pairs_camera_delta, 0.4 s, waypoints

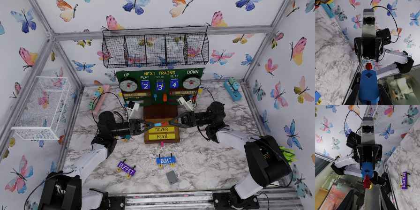R 65 74 767, -99 11 -10, -8 19 98, 39. L -28 88 759, 99 -11 10, 7 -19 -98, 26. Camera 945, -2 -57 -82

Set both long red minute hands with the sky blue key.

R: position x=+55 y=+48 z=-78 rotation rx=+3.8 ry=+20.0 rz=+15.3 grip=+1 | L: position x=-49 y=-49 z=+49 rotation rx=+1.7 ry=-15.0 rz=-18.4 grip=-12
